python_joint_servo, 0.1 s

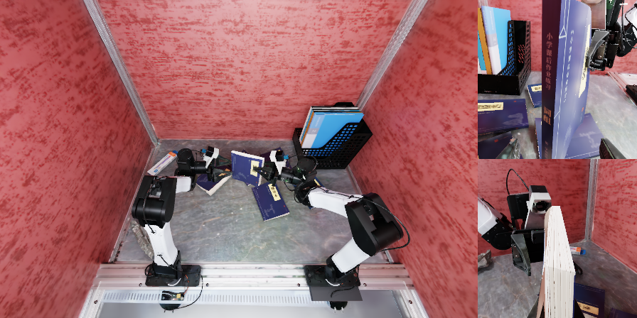R joints 23 95 46 51 -47 3, 348 -18 257, 33 94 2, 94 -33 -1, 15. L joints -5 110 55 59 84 -8, 373 96 217, 1 -100 -1, -100 -1 6, 58. Camera -119 62 883, 63 -1 -78, 0 -100 1
right.servo_j([0.404, 1.656, 0.800, 0.893, -0.825, 0.055])
right.gripper.move(0.015)
left.servo_j([-0.093, 1.920, 0.966, 1.028, 1.459, -0.134])
left.gripper.move(0.058)

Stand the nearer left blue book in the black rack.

right.servo_j([0.468, 1.573, 0.750, 0.849, -0.396, 0.047])
right.gripper.move(0.000)
left.servo_j([-0.089, 1.829, 0.946, 0.786, 1.377, 0.011])
left.gripper.move(0.060)
